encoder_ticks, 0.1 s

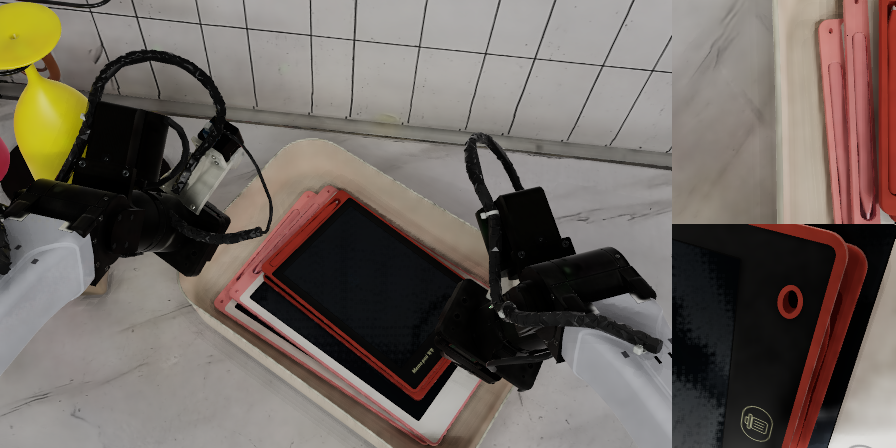R joints 22 132 110 -56 -14 46, 444 -73 43, 10 30 -95, -35 -88 -32, 10. L joints -7 126 101 -32 12 18, 541 205 76, 49 -28 -82, -49 -87 1, 3. Camera 160 24 766, 50 6 -86, 13 -99 1
2303,3548,3303,1416,1893,2571,10,1969,3483,3193,1682,2185,2251,3

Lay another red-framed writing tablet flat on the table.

2301,3556,3288,1438,1882,2555,10,1969,3483,3193,1682,2185,2251,0
